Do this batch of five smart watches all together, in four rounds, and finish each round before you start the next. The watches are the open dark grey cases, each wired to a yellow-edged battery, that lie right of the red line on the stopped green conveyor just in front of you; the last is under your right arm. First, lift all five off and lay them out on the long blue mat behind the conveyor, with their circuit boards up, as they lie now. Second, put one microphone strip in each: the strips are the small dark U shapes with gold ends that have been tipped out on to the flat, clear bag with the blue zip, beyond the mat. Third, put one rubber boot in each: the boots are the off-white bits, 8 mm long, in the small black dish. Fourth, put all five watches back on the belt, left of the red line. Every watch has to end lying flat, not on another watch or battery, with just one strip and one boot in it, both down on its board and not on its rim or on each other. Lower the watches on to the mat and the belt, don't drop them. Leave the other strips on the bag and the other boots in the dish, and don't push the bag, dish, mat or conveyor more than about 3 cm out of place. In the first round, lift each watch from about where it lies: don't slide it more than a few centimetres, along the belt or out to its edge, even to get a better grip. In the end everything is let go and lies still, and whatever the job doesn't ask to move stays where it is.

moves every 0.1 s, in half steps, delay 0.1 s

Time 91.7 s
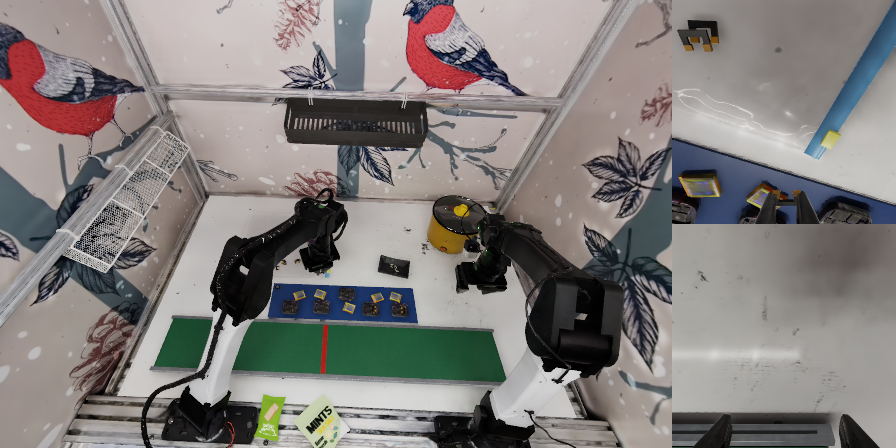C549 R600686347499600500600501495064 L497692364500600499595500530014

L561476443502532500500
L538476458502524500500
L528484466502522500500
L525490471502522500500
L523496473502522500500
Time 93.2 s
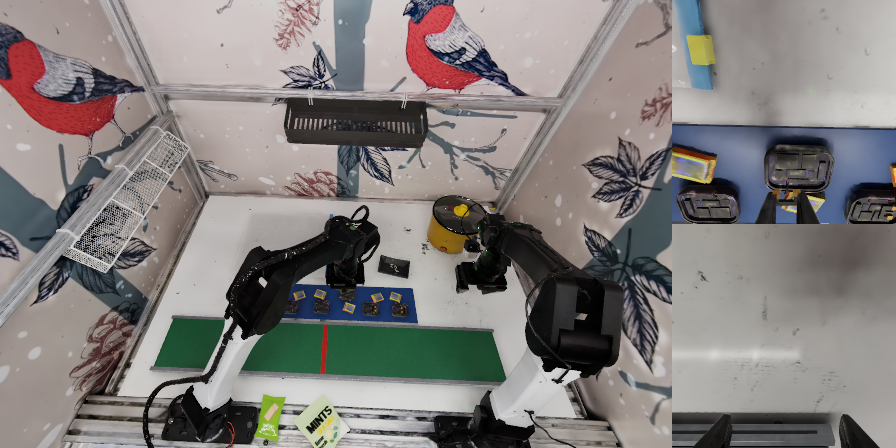C549 R600686347499600500600501495064 L512695352500600500600500499014

L498514492
L496514492
L496514492
L496514492
L496512492
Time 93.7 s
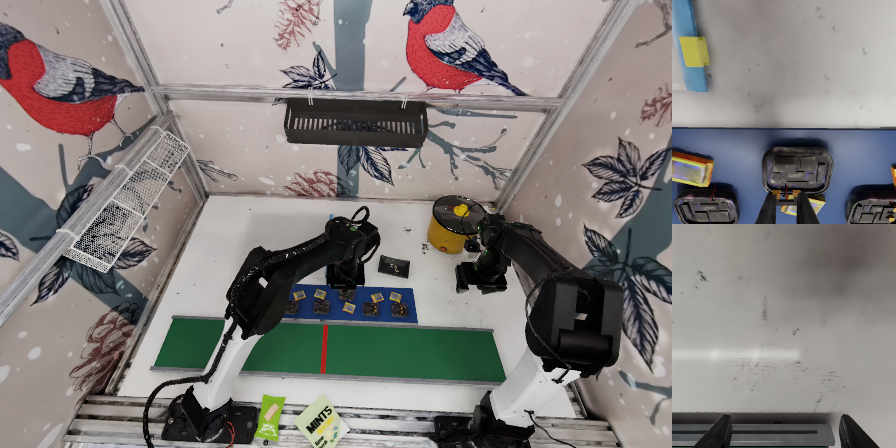C549 R600686347499600500600501495064 L512695352500600500600500497014

L498508496
hold
hold
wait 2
L502504502502504498500
L506508504504508498500
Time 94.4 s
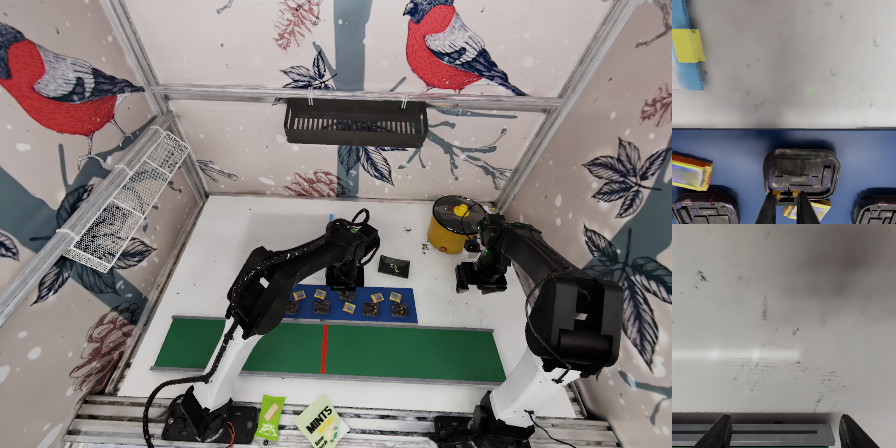C549 R600686347499600500600501495064 L512697351500600499600500496014

L506510504504508498500
L506506506504506498500
L504508506
L500506504
L500506502
